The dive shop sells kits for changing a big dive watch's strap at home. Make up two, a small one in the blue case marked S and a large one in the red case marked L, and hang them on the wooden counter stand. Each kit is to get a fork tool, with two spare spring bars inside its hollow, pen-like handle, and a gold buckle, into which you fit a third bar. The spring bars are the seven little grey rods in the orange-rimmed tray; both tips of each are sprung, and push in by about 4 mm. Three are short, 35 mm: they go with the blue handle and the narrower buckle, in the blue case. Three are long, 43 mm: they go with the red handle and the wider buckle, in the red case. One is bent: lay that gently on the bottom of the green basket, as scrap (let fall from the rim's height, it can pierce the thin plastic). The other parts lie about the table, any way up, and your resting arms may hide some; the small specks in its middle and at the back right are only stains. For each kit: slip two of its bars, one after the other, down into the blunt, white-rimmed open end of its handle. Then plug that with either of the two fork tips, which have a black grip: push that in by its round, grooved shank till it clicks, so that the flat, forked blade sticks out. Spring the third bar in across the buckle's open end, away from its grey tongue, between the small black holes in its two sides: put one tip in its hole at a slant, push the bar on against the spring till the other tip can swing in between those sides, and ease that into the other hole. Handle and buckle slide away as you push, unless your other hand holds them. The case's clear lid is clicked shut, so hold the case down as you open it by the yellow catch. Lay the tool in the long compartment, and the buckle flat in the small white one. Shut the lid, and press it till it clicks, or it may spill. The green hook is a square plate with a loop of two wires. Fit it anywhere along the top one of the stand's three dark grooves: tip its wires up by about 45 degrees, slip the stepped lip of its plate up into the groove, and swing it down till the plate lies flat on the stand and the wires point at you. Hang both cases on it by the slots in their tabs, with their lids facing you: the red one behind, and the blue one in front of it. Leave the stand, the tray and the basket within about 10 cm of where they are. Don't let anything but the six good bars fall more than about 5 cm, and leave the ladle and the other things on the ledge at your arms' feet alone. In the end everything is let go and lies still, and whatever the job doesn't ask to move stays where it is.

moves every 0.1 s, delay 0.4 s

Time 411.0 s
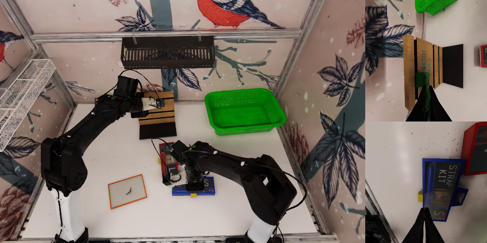C550 R508707330500600495497505600000 L461668410533568566509567426006

L504492501511500500495
L504493501511500500495
L504493501511500500495
L503493501511500500495
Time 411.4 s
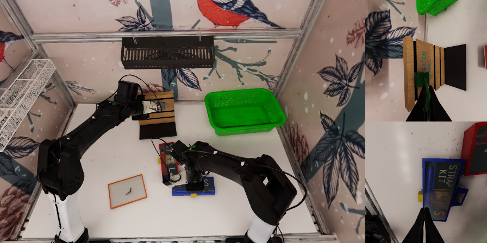C550 R508707330500600495497505600000 L461669409534563570508572431006

L503493501511500500495
L503493501511500500495
L503494501511500500495
L504494500511500500495
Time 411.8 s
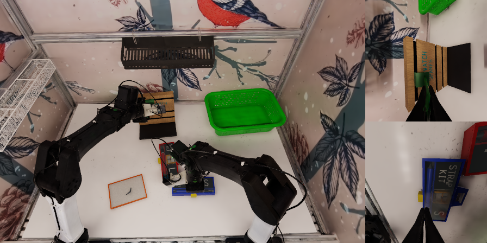C550 R508707330500600495497505600000 L461670409533558575507577437006

L504494500511500500495
L504493500511500500495
L504494500511500500495
L503493500511500500495
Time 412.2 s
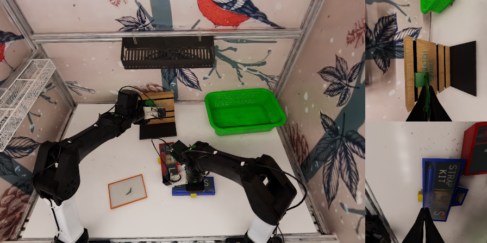C550 R508707330500600495497505600000 L461672410532552579507582443006

L503494499511500500495
L503494499511500500495
L502496500508500500495
L501497500504500500495
